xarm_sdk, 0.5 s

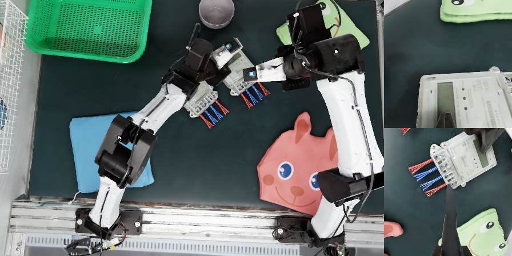R 429 -153 217, 20 11 -97, 95 21 22, 18. L 510 -40 64, 48 -67 -57, -82 -58 -1, 0. Camera 175 59 940, 13 1 -99, 4 -100 0
right.set_servo_cartesian([428.6, -152.5, 216.9, 167.4, -3.4, 103.0])
right.set_gripper_position(164)
left.set_servo_cartesian([510.5, -39.7, 63.5, -178.7, -55.2, -55.8])
left.set_gripper_position(0)

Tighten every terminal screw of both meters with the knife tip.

right.set_servo_cartesian([436.0, -154.0, 215.5, 166.7, -2.9, 104.1])
right.set_gripper_position(0)
left.set_servo_cartesian([505.6, -38.0, 54.0, -180.0, -53.5, -54.8])
